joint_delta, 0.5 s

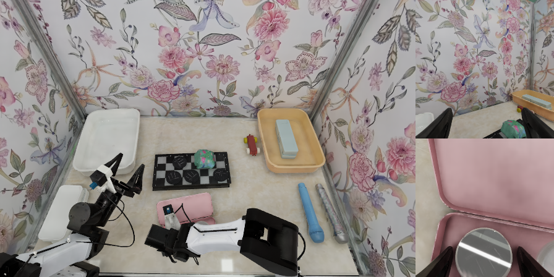R joints 76 108 62 -25 23 48, 160 51 17, 46 18 -87, 39 -92 1, 76. L joints -18 64 9 77 9 -5, 292 181 276, 82 -43 37, -47 -88 1, 82. Camera -128 -48 898, 64 -1 -77, 0 -100 1

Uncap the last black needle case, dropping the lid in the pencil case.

R500485511476495501473 L500500500501500500499
